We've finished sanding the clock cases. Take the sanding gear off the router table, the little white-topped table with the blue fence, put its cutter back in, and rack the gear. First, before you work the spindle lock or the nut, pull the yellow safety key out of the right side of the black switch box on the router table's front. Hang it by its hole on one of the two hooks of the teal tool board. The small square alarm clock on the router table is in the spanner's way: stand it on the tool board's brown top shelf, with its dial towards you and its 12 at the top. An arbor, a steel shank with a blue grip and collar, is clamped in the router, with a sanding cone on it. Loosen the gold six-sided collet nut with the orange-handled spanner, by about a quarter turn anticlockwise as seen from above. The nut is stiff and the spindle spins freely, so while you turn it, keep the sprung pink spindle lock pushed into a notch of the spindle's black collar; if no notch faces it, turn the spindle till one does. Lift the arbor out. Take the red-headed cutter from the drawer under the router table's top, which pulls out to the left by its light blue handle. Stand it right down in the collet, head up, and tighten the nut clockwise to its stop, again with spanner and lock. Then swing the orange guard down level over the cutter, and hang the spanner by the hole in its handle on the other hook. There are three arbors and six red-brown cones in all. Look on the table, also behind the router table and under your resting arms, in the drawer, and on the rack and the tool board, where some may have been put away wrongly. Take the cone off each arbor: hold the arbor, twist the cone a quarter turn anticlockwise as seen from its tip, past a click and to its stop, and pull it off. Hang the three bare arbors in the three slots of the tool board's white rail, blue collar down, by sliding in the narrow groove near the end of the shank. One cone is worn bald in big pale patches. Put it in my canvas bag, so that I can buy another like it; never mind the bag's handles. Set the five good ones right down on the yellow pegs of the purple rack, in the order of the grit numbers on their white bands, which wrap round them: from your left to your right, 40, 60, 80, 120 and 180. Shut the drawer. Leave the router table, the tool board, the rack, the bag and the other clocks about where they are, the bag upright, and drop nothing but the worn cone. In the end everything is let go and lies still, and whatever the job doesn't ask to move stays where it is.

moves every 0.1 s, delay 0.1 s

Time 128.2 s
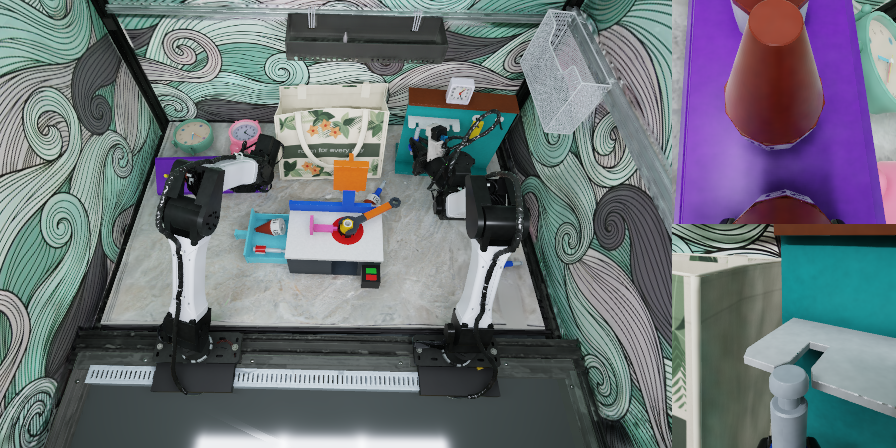C560 R557696435457501590590501543016 L425722423435560547502440580045

L503511500496500499490
L503513500497500498490
L503515500497500498490
L503517500497500499490
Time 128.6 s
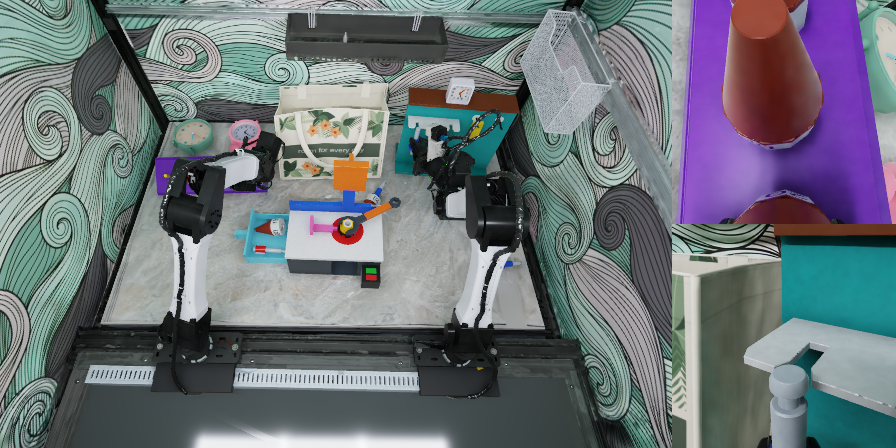C560 R557696435457501590590501543016 L425723423434561544502443582045

L503516503498501499490
L504514506
L504514505
L504513505
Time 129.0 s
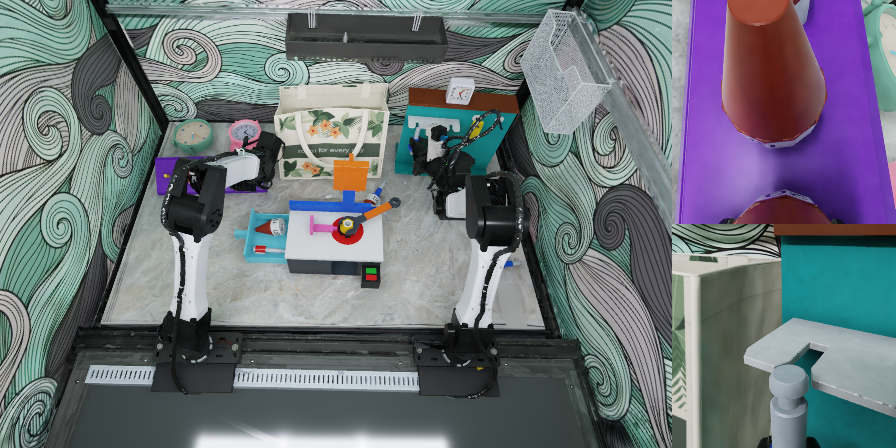C560 R557696435457501590590501543016 L425723424434562543502444583045

L504513504
L504513504
L500500500500500500490
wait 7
R499500502 L500501500500500500514
R499500503500501500490 L500501500500500500512
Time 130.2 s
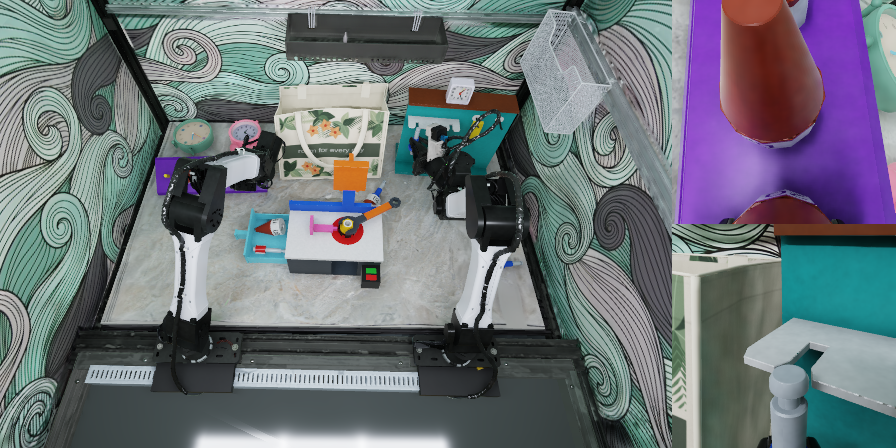C560 R557696435457501590590501543016 L425723424434562543502444583045

R499500503 L500501500500500500511
R499500503
R498500503
R498500503
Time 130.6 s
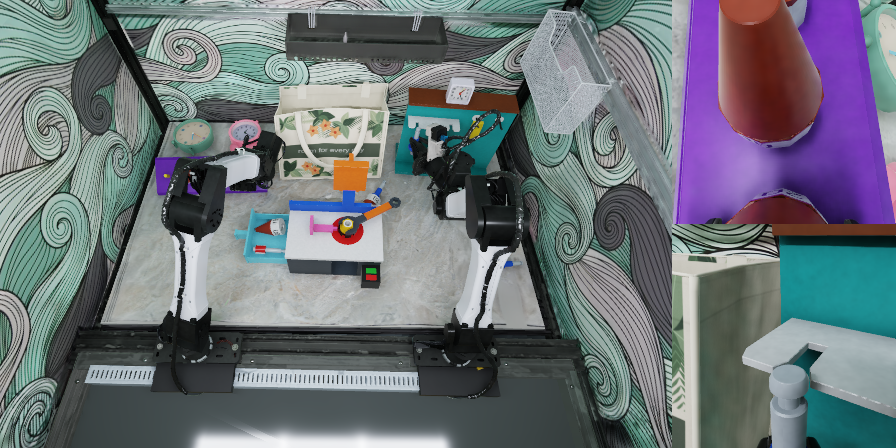C560 R557696435457501590590501543016 L425723424434561543502444583056

R499500502 L504488488
R500500502 L508475477500500502500
R501500502 L515465473500506501500
R500500502 L521457471500513500500
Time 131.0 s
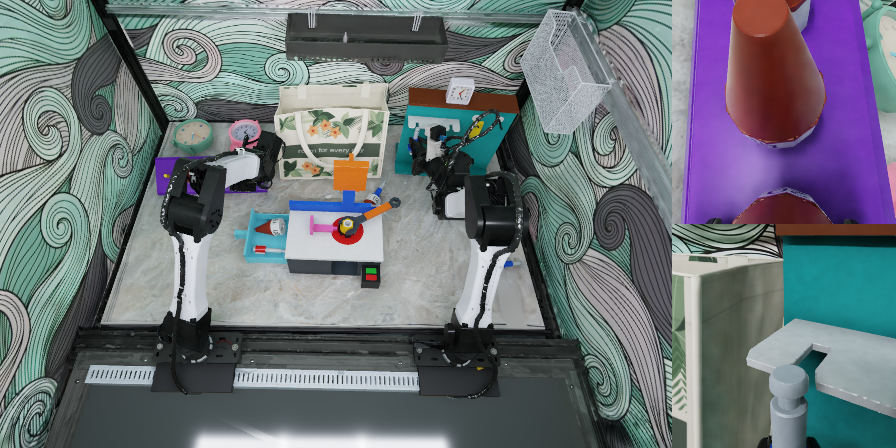C560 R557696435458501591591501542016 L426721422434562543503445583056

L521461470493522503500
R500502501 L517471470484528506500
R500503501 L515484470473534511500
R500503500 L515492469466539515500
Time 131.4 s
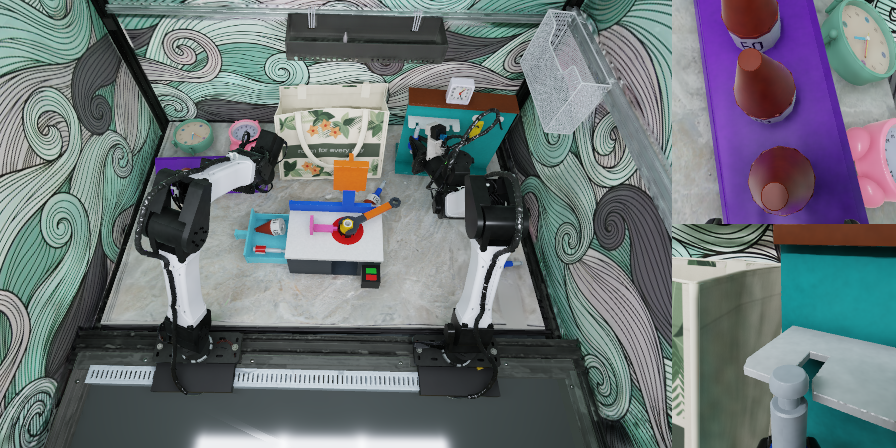C560 R557695436458500591591500542016 L431709414442563551520450584056

R500503500 L517496464461546518500
R500503500 L517496459458552520500
R500503500 L518494457458556520500
R500503500 L519493456460559519500
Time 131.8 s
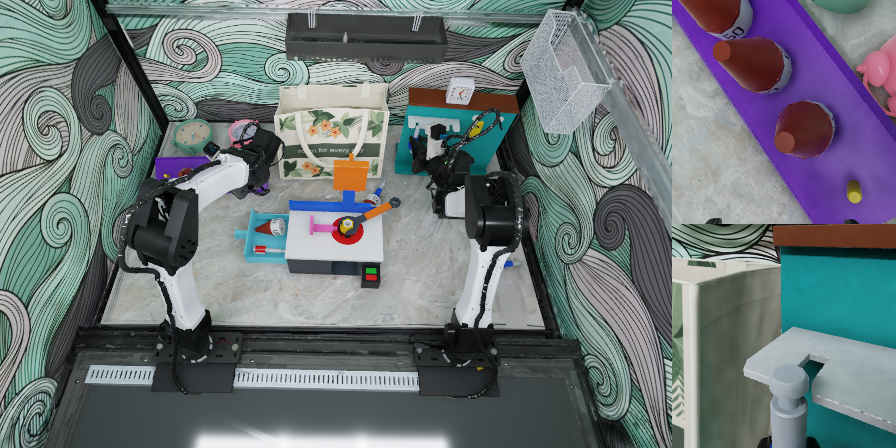C560 R557695436458500591591500542016 L435706406454574549560485579056

R500503500 L519494455462562518500
R500503500 L519495453464564517500
R500503500 L519495452467566516500
R500502500 L520496452469567515500
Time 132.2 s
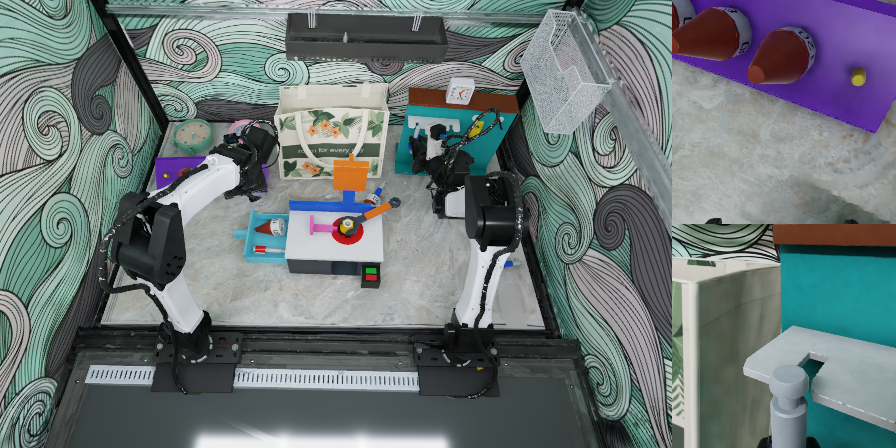C560 R557695436458500591591501542016 L440701396469584544593517533056

R500502500 L520496452473568513500
R500502500 L520496452475569511500
R500502500 L520495452478570509500
L520494453480571508500
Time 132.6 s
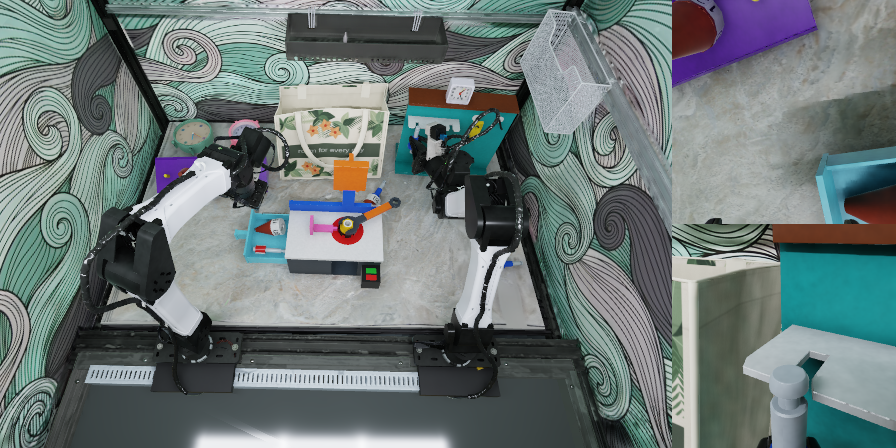C560 R557695436458500591591501542016 L445698385485592536590528467056

L521495457484571506500
L521496461487571504500
L520498470490565501500
L519499477492558499500
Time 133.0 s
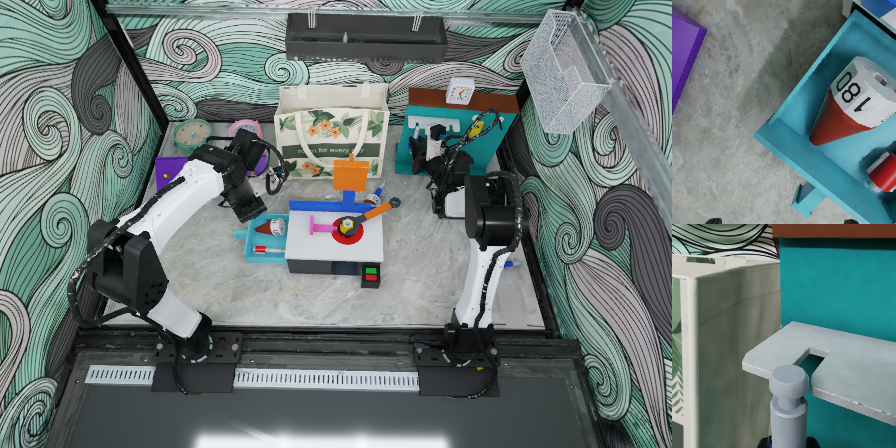C560 R557695436458501591591501542016 L450696376499597526548523415056

L515500485494544498500
L514500491496532497500
L510500495498519497500
L508501496498511497500
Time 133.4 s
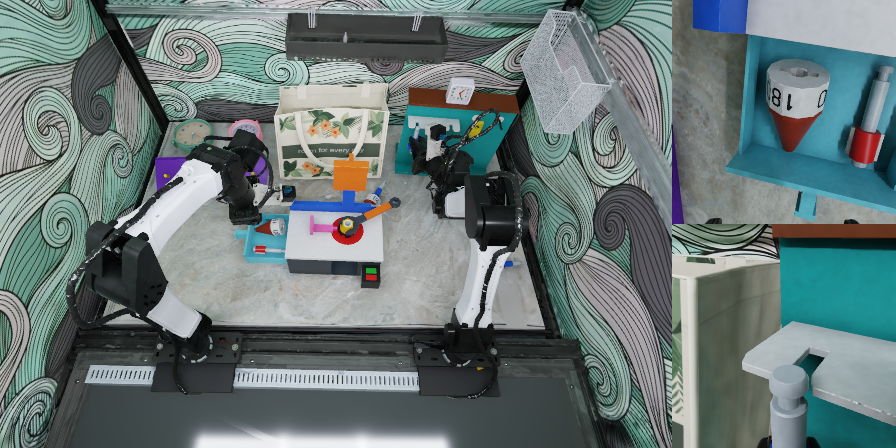C560 R557695436458501591591501542016 L454696373509598519508519402056

L506501496498506497500
L505501496497503497500
L505501496497502497500
L505501497497501497500
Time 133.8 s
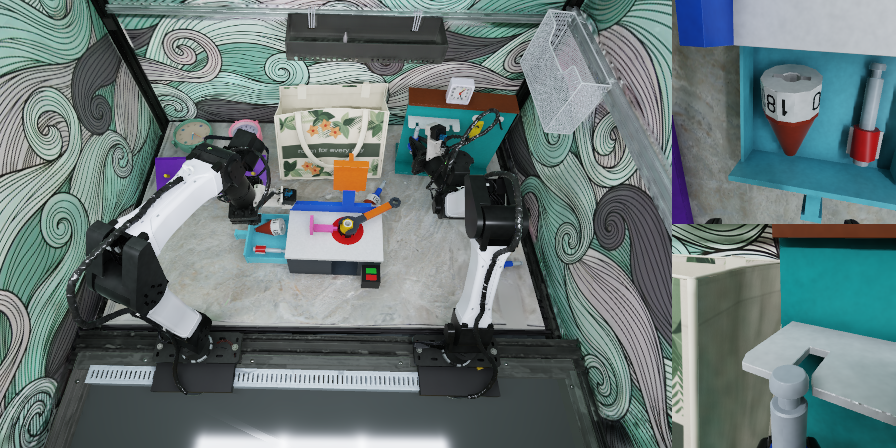C560 R557695436458501591591501542016 L454696373510598519502519402056

L504501498498501497500
L502500499
hold
hold
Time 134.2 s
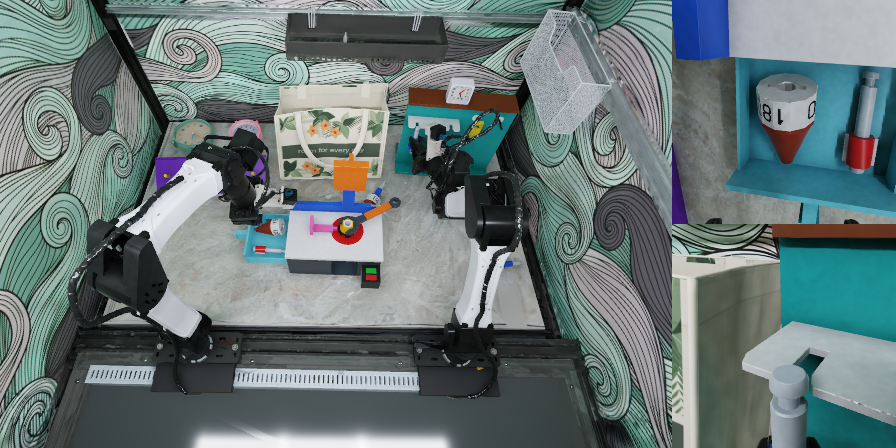C560 R557695436458501591591501542016 L455696372513598517501517401056

hold
hold
hold
R500499501 L507512504502501495500
R500499502500501500490 L515524509504502489500
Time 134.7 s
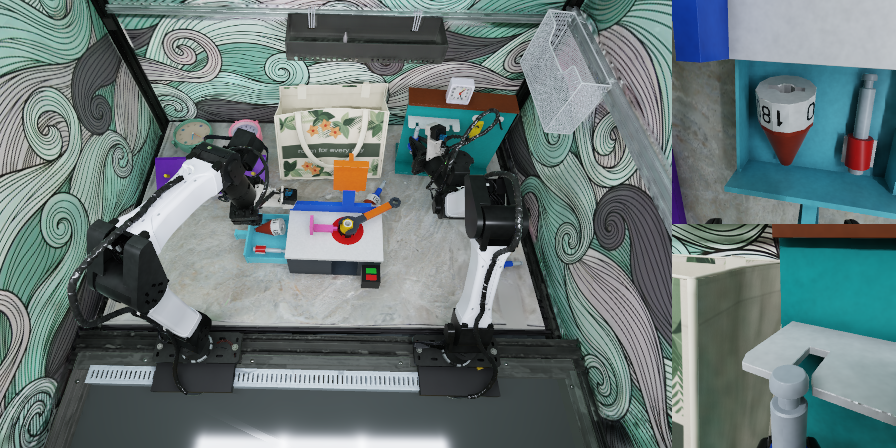C560 R557695436458501591591501542016 L456696372514598517501517401056

R500499502 L519540510503502486500
L522547512503502484500
L523541512503502487500
L523536510503501490500
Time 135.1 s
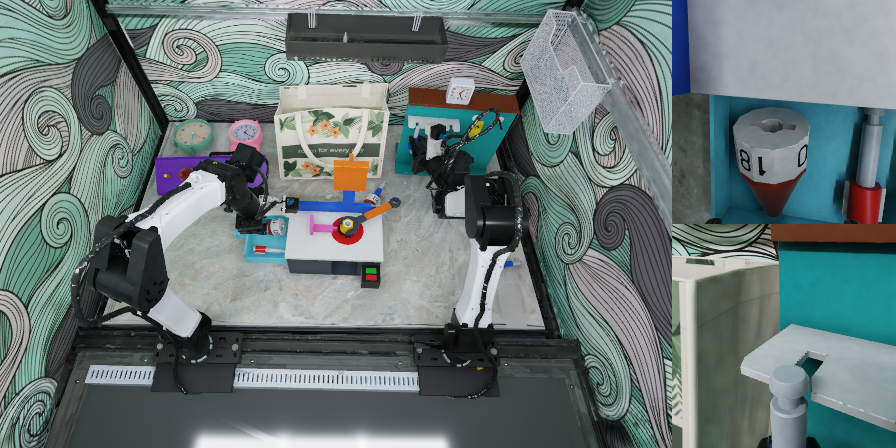C560 R557695436458500591591501542016 L459709372524596515502515401056

L518527509503500494500
L514522508503499496500
L512521505
L509522501500499499500
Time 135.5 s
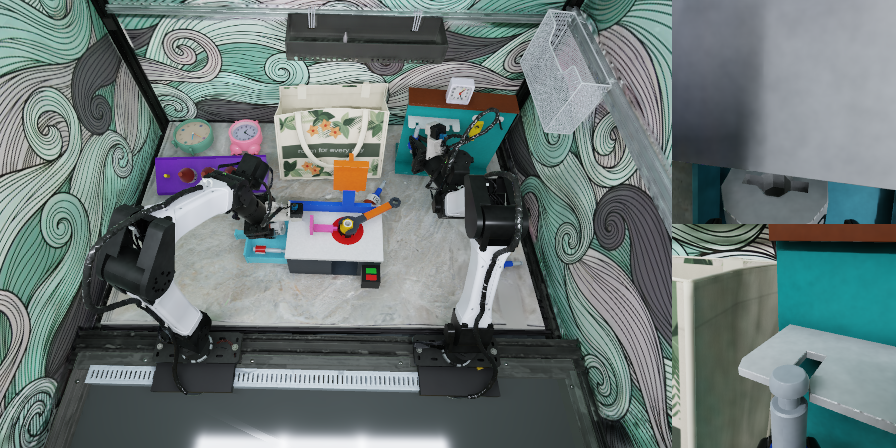C560 R557695436458501591591501542016 L462717375528595516503516401056

L506513501500500499500
L505504503
L504499502
L504499502
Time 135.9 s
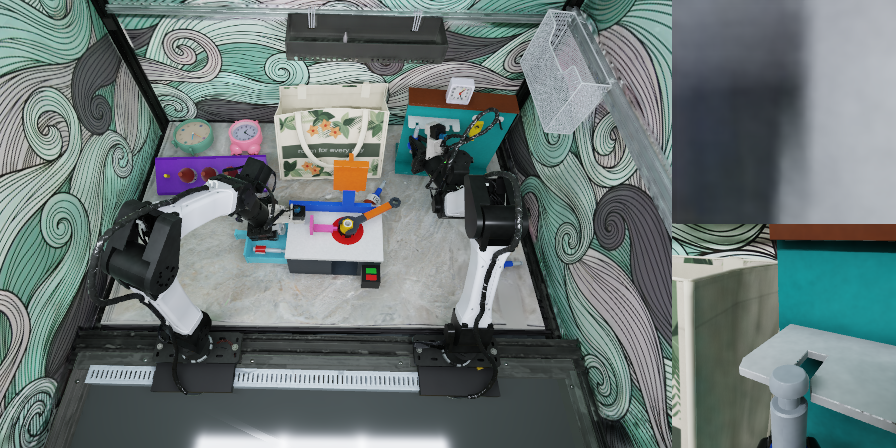C560 R557695436459501591591501541016 L463721376528595516503516401056

L504499502
L504499502
L504499502
L503500501
L503500501
L503500501
L503500501
L502500501
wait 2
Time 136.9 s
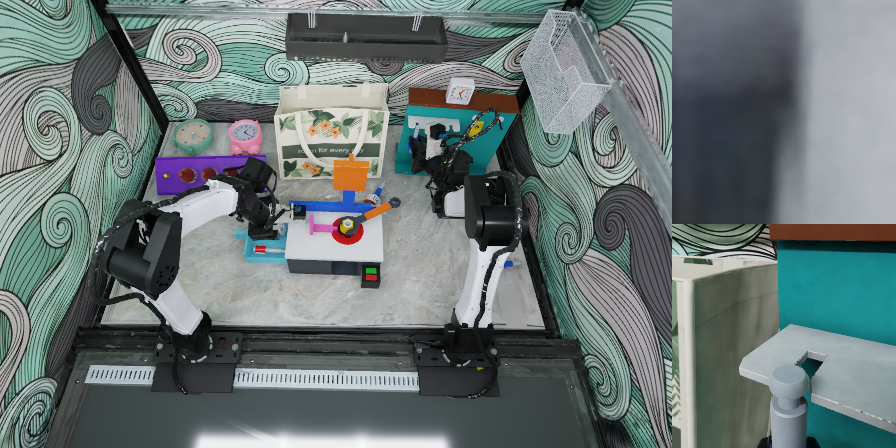C560 R557695436459501591591501541016 L463721376529594516503516401056

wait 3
R500500501500502500490
R501500502500504500490
R501500503500505500490
R502500503500505500490
R504499503500506500490
R504500503500506500490
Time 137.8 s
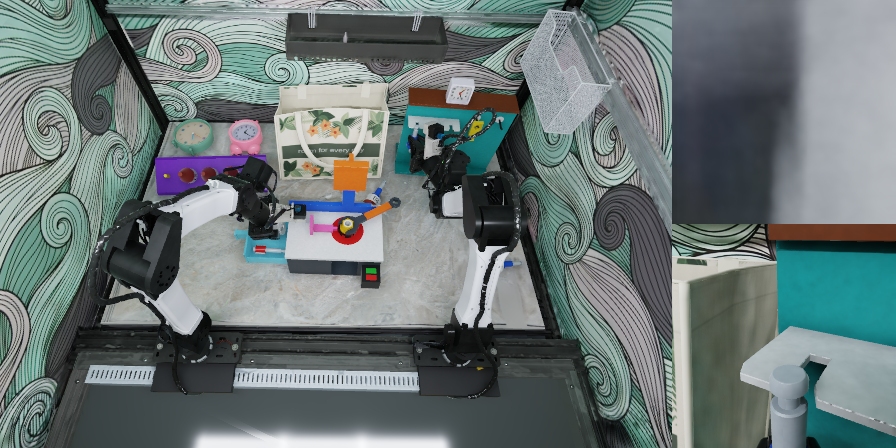C560 R556695437462501592592501538016 L464720376529594517503517401056

R504500503500507500490
R503500503500507500490
R503502503499507500490
R503504503499506500490
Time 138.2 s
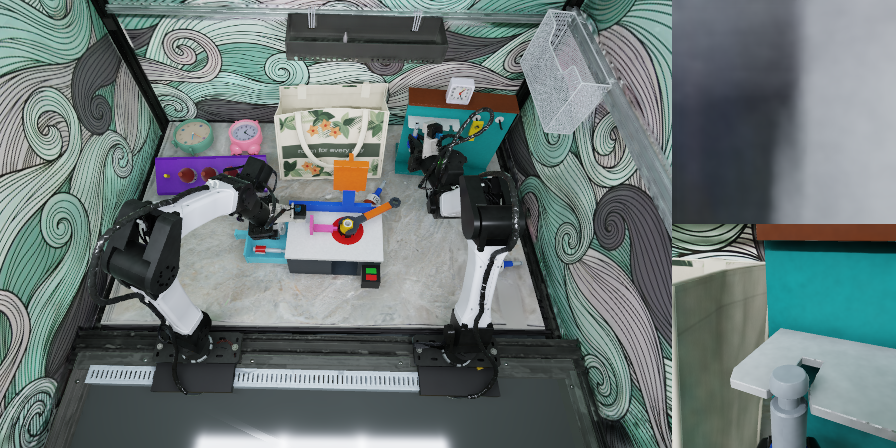C560 R557695438467501594594501533016 L464720376529594517503517401056

R503507503498505500490
R503509504498503500490
R502512504497501500490
R503515503497501500490
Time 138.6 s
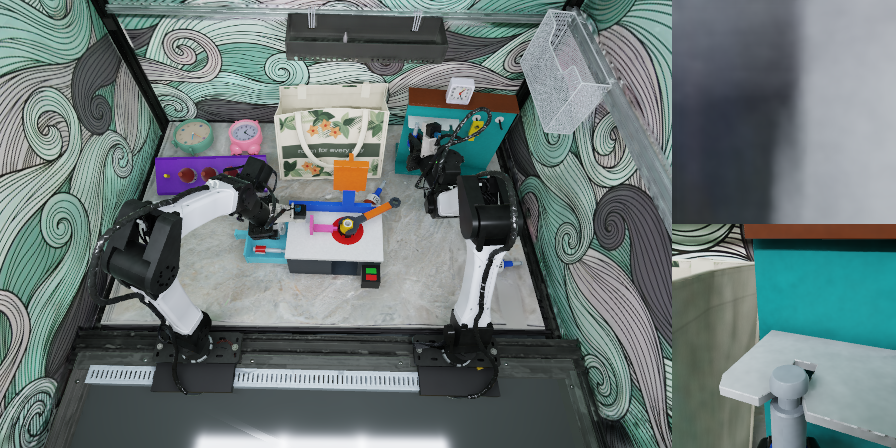C560 R557695439471500596596501529016 L464720376529594517503517401056

R503517502496500500490
R503520502495500500490
R502520501494500500490
R504520503494500500490
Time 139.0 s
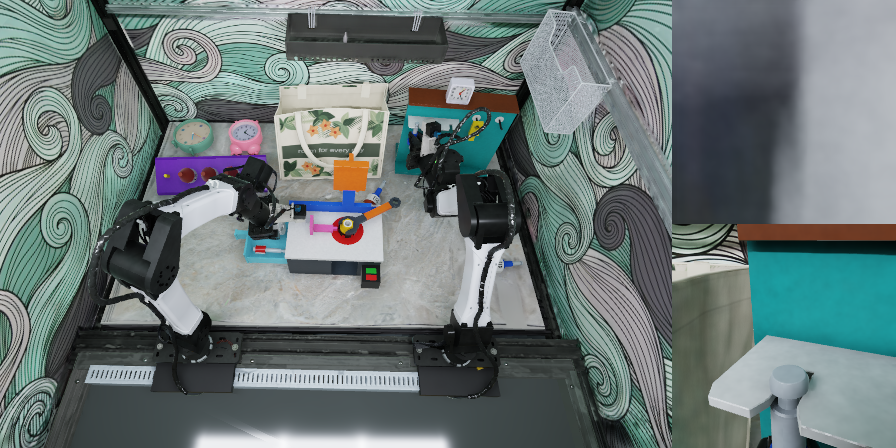C560 R557695440471499596596500529016 L464720376529594517503517401056

R505519504493500500490
R504516503494500500490
R500500500500500500490
R500500500
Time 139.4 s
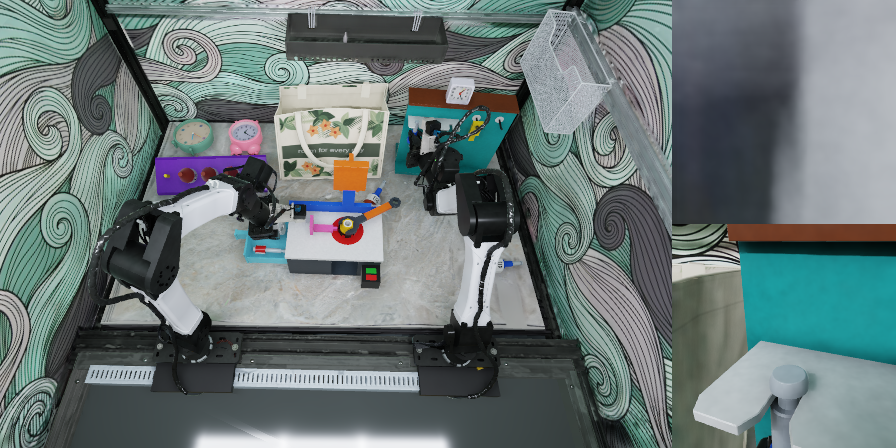C560 R557695442472499596596500528016 L464720376529594517503517401056

R502501500
hold
R502501500500500500521 L500500499500501500460
R502501500500500500521 L500500499500501500460
R502501500500500500517 L500501499500501500460
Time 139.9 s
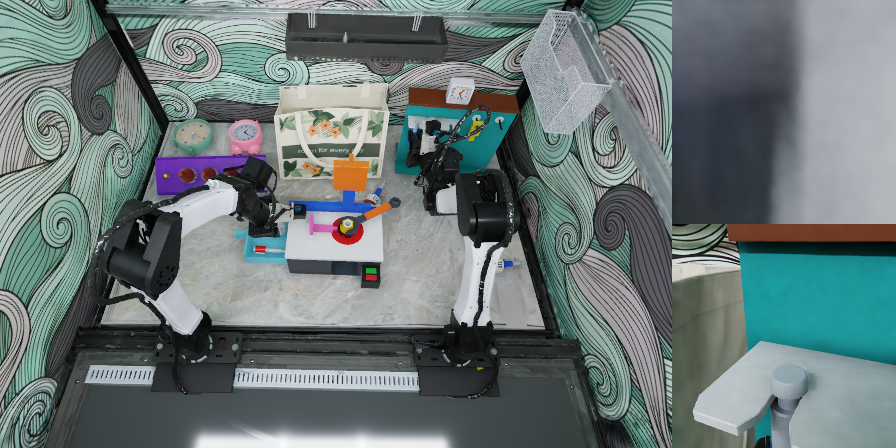C560 R557695442472499596596500528027 L464720376529594517503517401045

L500501499500501500460
L500501499500501500460
hold
R503501485
R506504471
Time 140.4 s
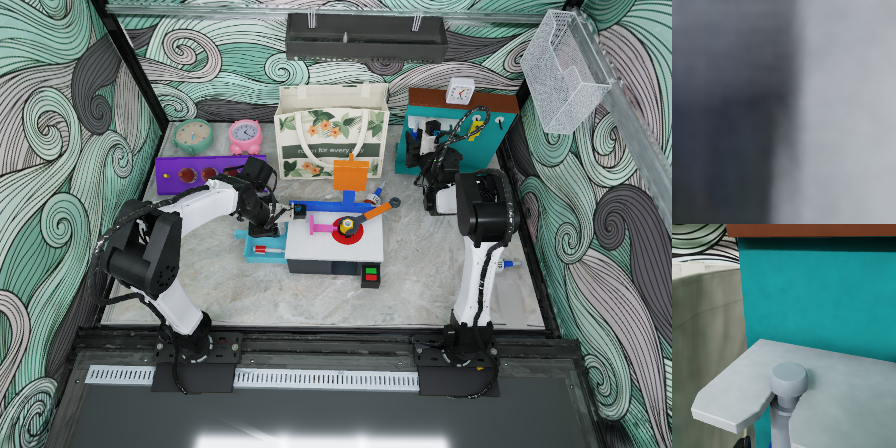C560 R557696442472499596596500528035 L464720376529594517503517401045

R510512459494501502500
R513509456490502504500
R519496456483508510500
R523496454475514516500
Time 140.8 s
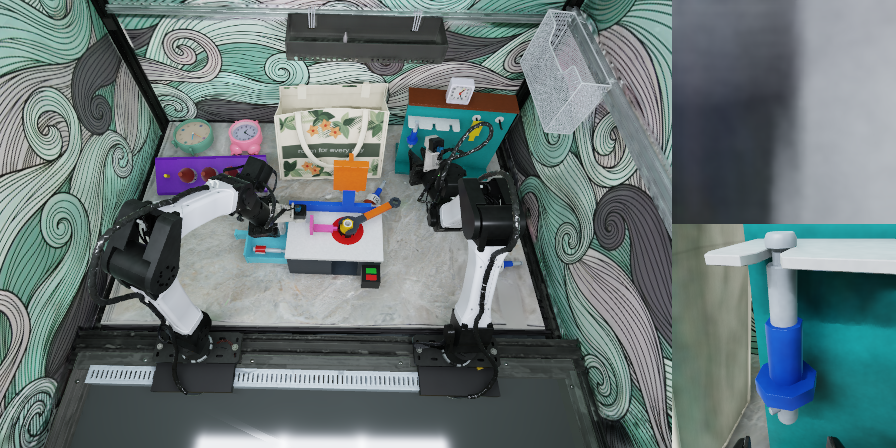C560 R561704430473509596596505526035 L464720376530594517502517401045

R526498450470518519506
R528506447467521520506
R529517443465523520508
R529524439464525520505
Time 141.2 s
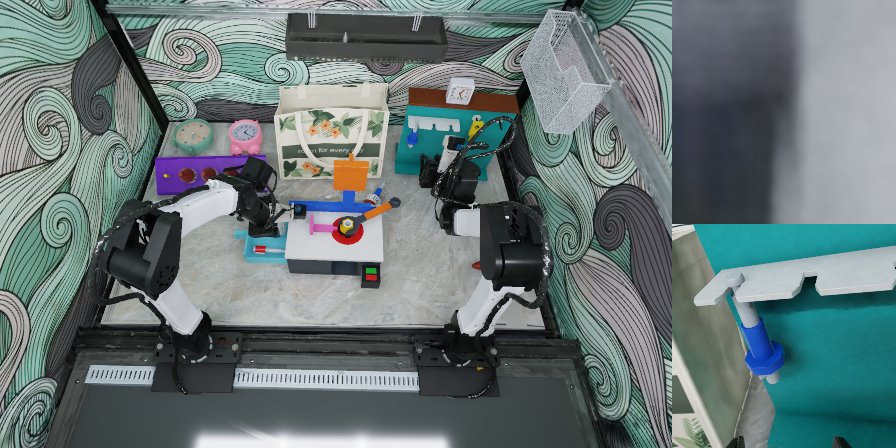C560 R567695418484525596597524510042 L464720376530594517502517401045

R530519439467526519508
R531511439469528518506
R531509435471529516509
R531506432472531515506
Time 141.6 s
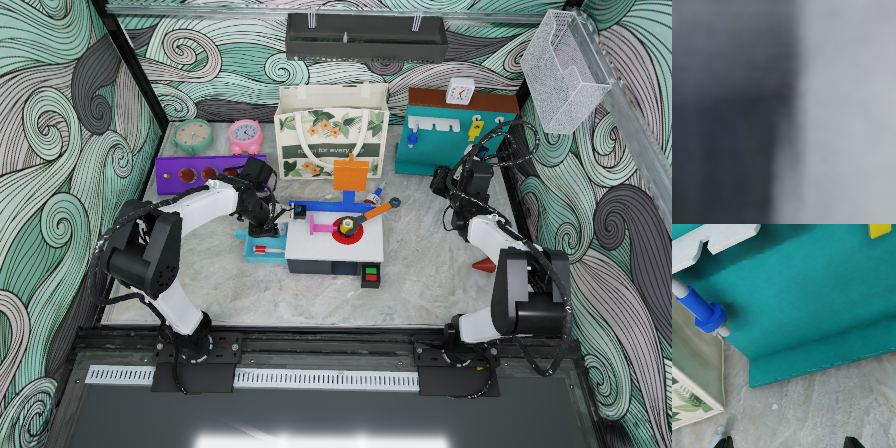C560 R576695403500548588589539479052 L464720376529594516502517401045

R531505428472533513508
R532506424471535512506
R533505419471537510507
R533505414470538508500
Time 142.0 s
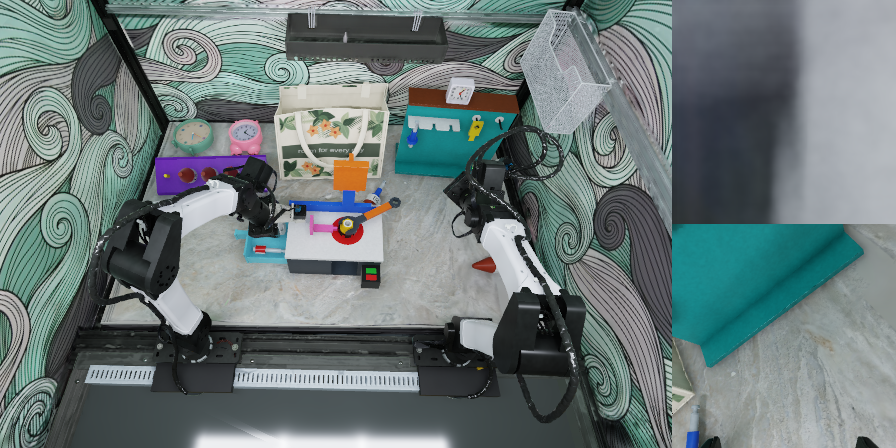C560 R585692386516567572572542445063 L464721376529594516502517401045

R532506412468540506500
R531506411466541504500
R527508421466538502500
R524511430467534500500
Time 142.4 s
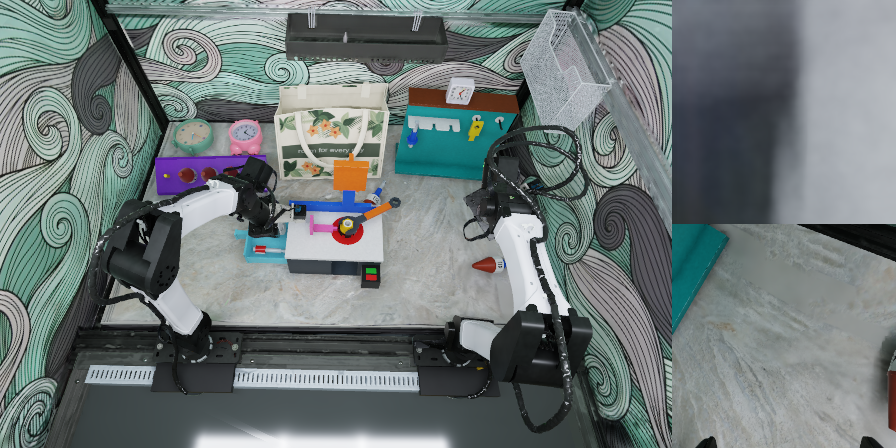C560 R594690368532584544543528414065 L464721376529594517502517401045

R516513447472525499500
R511510461479518499500
R506504472486511498500
R505499479491506498500
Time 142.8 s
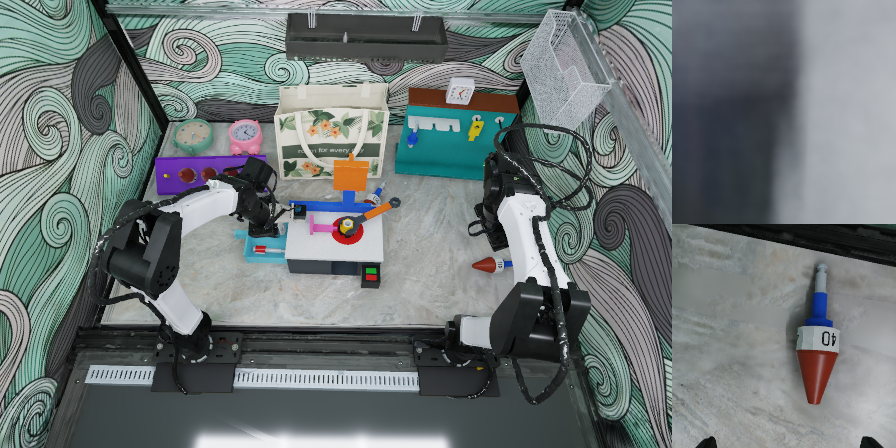C560 R599694358538591515521507403065 L464721376529594517502517401045

R504496482494504497500
R504496484495502497500
R504497485495502497500
R503497486495501497500
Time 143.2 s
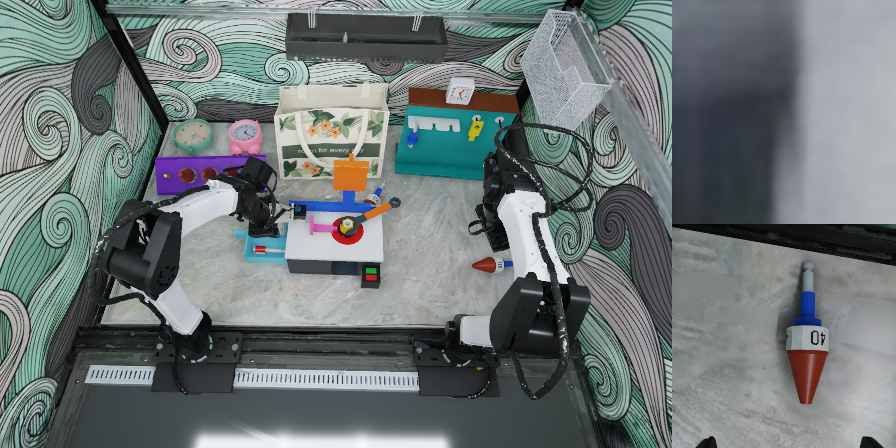C560 R599694356538592511518504402065 L464721376530594517502517401045

R503497488496501498500
R502497491
R501497495
R500497498
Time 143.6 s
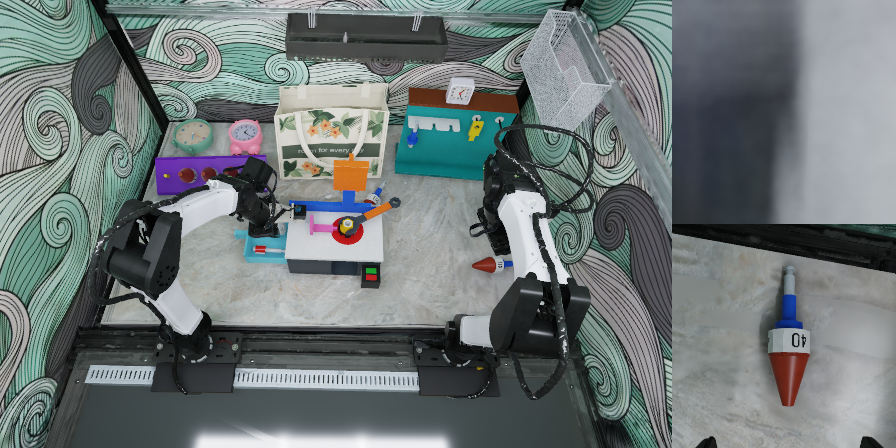C560 R600694353540591507517500402065 L464721376530594517502517401045

hold
hold
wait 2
R499511504501498503500 L498485497
R498522508502496507500 L497470495
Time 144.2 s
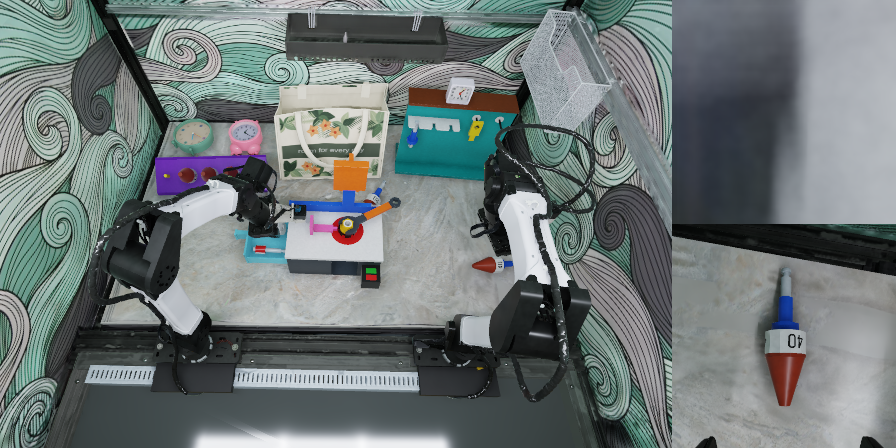C560 R600694353541591507517500401065 L464721376530594517502517401045

R500535508502497509500 L497457495
R501544507501497511500 L499445498
R503546508501497511500 L490440507504496498490
R504547509501496510500 L479444509503493499490
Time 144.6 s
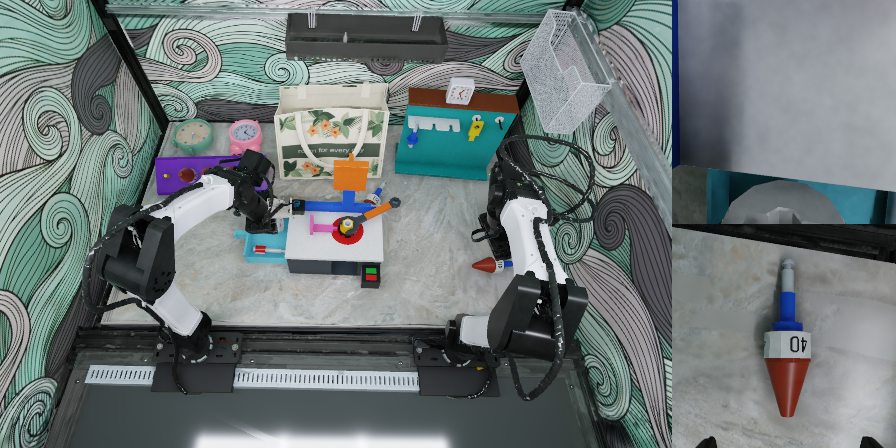C560 R602701353535593507516502401065 L463712375529594516502516401045

R505548510501496510500 L460459515500484496490
R505548509501496509500 L445471522499476494490
R505547509501496508500 L436498524496471494490
R504546507501496507500 L437517525494471494490
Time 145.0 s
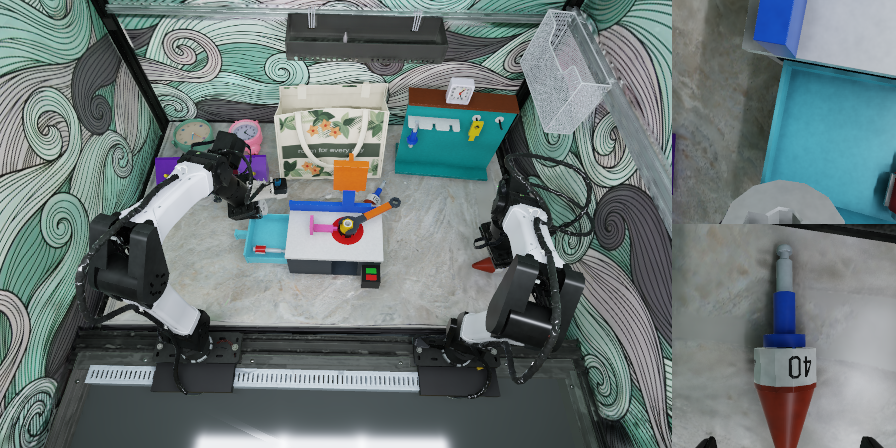C560 R606714353528596506515502401065 L451703381529593521520516403045

R502540506501497506500 L450536521491475495490
R501535505501497505500 L462552517488480495490
R500528505501497504500 L478548512490486496490
R499525503501497503500 L487536509494490497490
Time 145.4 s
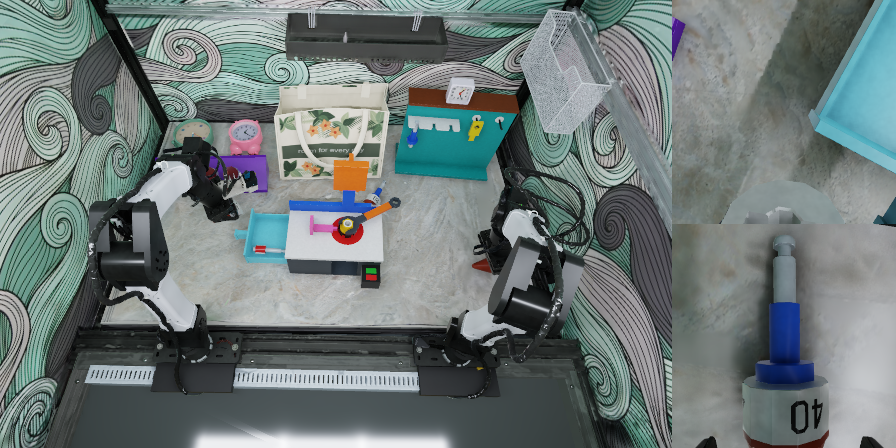C560 R608724354525597505515502401065 L434716385527595517545504411045

R499524501501497503500 L493523509499494499490
R499524500500497503500 L495518510502497500490
R498524498499497504500 L494518507501498501490
R496523497498498504500 L494518504
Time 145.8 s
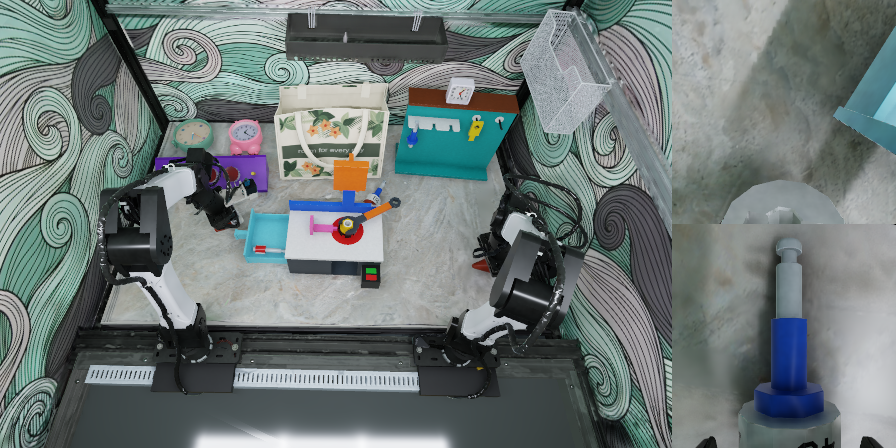C560 R609729354525597506515502401065 L432726386528595514548499412045

R498515498498499502500 L494511504
R500508498498501501500 L494504505
R500506498 L494499506
R500506498 L494498505
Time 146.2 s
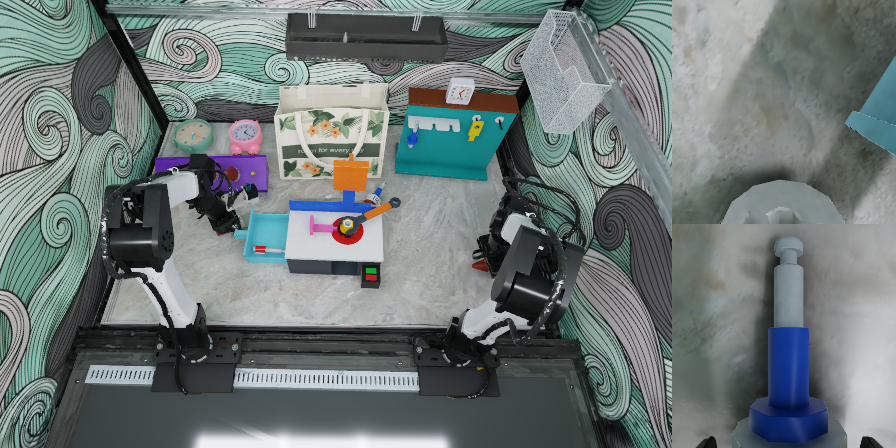C560 R609731354525597506515502401065 L432730385528595514548499412045

R500506500 L494498504
R500506500 L494498503
R500506500 L495498503
R500506500 L497498502
